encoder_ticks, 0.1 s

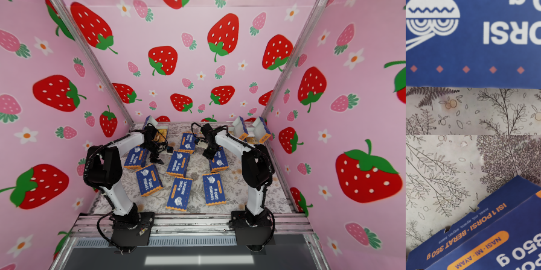R joints 31 111 89 -59 2 -32, 345 -106 104, 14 6 -99, 88 -47 10, 69. L joints -7 109 78 -56 21 91, 343 200 77, -1 -37 -93, -99 14 -5, 94. Camera -73 -51 800, 64 -1 -77, -1 -100 0
2401,3309,3059,1372,2065,1687,69,1963,3287,2932,1407,2291,3084,94

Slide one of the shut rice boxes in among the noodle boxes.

2398,3294,3052,1374,2055,1698,68,1958,3294,2933,1375,2313,3089,95
